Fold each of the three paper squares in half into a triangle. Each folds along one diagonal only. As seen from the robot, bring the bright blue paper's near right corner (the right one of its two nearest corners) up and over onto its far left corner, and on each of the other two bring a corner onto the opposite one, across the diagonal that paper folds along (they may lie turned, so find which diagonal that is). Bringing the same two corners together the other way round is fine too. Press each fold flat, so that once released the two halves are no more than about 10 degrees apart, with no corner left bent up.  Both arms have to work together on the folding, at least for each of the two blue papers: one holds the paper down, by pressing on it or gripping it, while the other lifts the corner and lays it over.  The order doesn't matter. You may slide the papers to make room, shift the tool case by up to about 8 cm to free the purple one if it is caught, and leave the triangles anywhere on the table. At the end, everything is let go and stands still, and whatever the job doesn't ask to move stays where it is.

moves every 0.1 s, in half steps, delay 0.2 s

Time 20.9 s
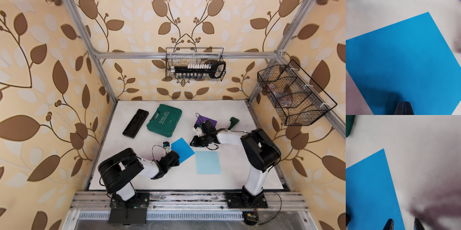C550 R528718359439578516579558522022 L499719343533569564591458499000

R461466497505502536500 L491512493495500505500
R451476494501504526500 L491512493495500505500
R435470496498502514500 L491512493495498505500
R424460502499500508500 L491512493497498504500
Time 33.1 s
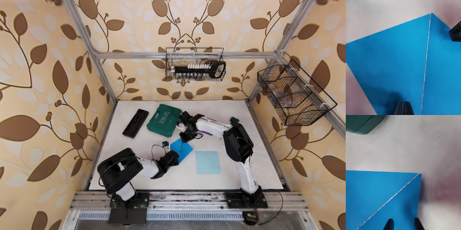C550 R514713367471596501581524553022 L498719343531570564591459501000

R536436528506526564500 L493514493495500505500
R520440512510526565500 L493514493495500505500
R499444506514524565500 L493514493495500505500
R494456499514524563500 L493514493495500505500
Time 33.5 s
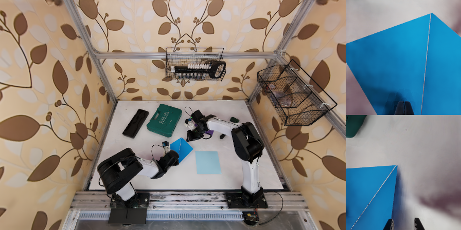C550 R524713367452588502581543539022 L498719343531570564591459501000

R499466496514524559500 L493514493495500505500
R497470494513526551500 L493514493495500505500
R492470499514528547500 L493514493495500505500
R468468500513522535500 L493514493495500505500
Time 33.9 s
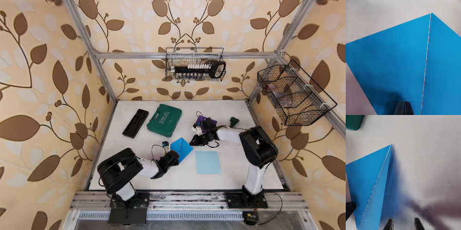C550 R527717360435575508574561526022 L498719343531570564591459501000

R457476495505518524500 L493514493495500505500
R441470500502510512500 L493514493495500505500
R434462501501506504500 L493514493495500505500
R422452520504506501500 L493514493495500505500
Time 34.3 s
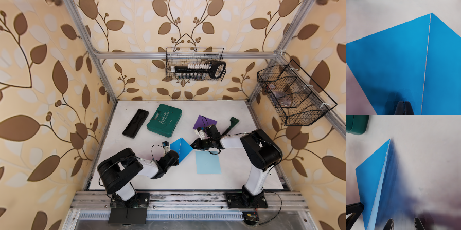C550 R523717356427567514569570519022 L498719343531570564591459501000

R408440538508506501500 L493514493495500505500
R397446544510506503500 L493514493495500505500
R396462536508506503500 L493514493495500505500
R408482524506504501500 L487502490493500507500
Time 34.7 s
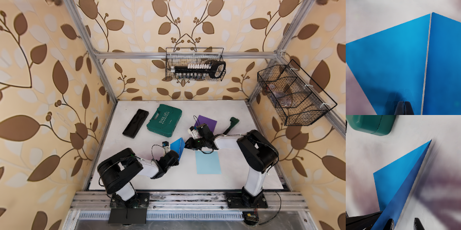C550 R509710358426566515568571520022 L498719343531570564591459501000

R418490519508502503500 L482488488491498509500
R435500514509502505500 L459488465489500511500
R443510511511500505500 L444488445491500511500
R463516513511502505500 L439478437495500505500
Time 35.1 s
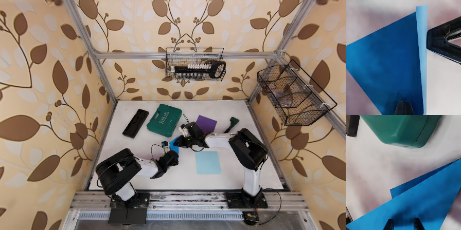C550 R496711358427566514568571521022 L495718342527573563593462503000

R476514519511502507500 L440470439
R482512520511502505500 L467460462501500496500
R490520513508500503500 L486458482505500493500
R495518509 L495476493503498496500
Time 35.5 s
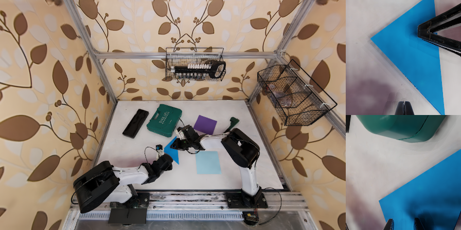C550 R493716358426566514567571521022 L486713333528574561593463502000

R499518506 L497488494
R502518504 L500492498
R502518504 L500488500503498496500
R502518504 L502486502505498495500
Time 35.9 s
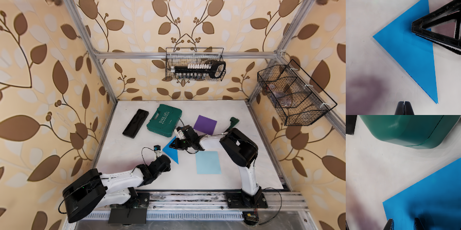C550 R492716358424564514565572523022 L485712332529574561593463502000

R504518503501502494500 L502486502505498495500
R504518503501502494500 L502490504503498496500
R504518503501502494500 L501494504
R504518503501502494500 L501496504
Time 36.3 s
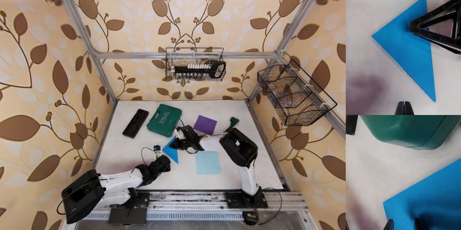C550 R491716358424564514565572523022 L486711332530573562592461501000

R504518503501502494500 L500496502
R504518501501502494500 L500496502
R504518501501502494500
R504518501501502494500
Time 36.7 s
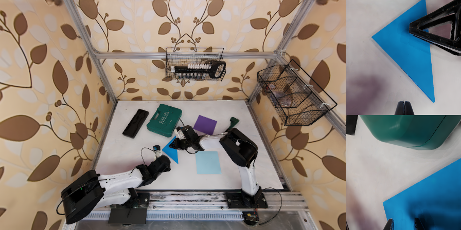C550 R491716358424564514565572523022 L486710332530572563592461502000

R504518503501502494500
R504518503501502494500
R510506499499502492478 L500500500500500500522
R516494496497502490478 L500500500500500500522
R515460504499500494493 L500500500500500500515
